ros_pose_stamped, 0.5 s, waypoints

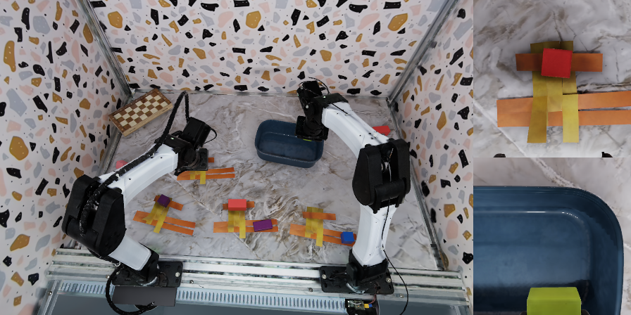R 443 -196 119, 31 -8 -95, -21 -98 1, 28. L 333 190 117, 45 6 -89, 5 -100 -4, 55. Camera -143 18 893, 54 3 -84, 3 -100 -2
right_pose: {position: {x: 0.4428, y: -0.1962, z: 0.1186}, orientation: {x: 0.981, y: -0.103, z: 0.163, w: 0.023}}
right_gripper: {position: 0.0284}
left_pose: {position: {x: 0.3327, y: 0.1898, z: 0.1168}, orientation: {x: -0.973, y: -0.020, z: -0.230, w: 0.026}}
left_gripper: {position: 0.0552}

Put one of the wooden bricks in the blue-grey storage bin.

right_pose: {position: {x: 0.4519, y: -0.1940, z: 0.1199}, orientation: {x: 0.981, y: -0.102, z: 0.162, w: 0.022}}
right_gripper: {position: 0.0173}
left_pose: {position: {x: 0.3417, y: 0.1859, z: 0.1155}, orientation: {x: -0.972, y: -0.019, z: -0.233, w: 0.010}}
left_gripper: {position: 0.0550}
